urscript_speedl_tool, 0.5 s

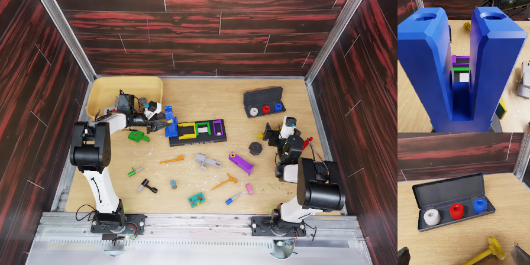R 331 870 517, 4 23 97, 100 8 -6, 95. L -140 862 541, 96 26 10, 11 1 -99, 34. Camera 981, -1 87 49, 100 1 0

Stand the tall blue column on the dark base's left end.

speedl(in_tool([0.000, 0.000, 0.000, 0.00, 0.00, 0.00]), a=5) # right
rq_move(0) # right
speedl(in_tool([-0.003, -0.001, 0.011, 0.00, 0.00, 0.00]), a=5) # left
rq_move(255) # left
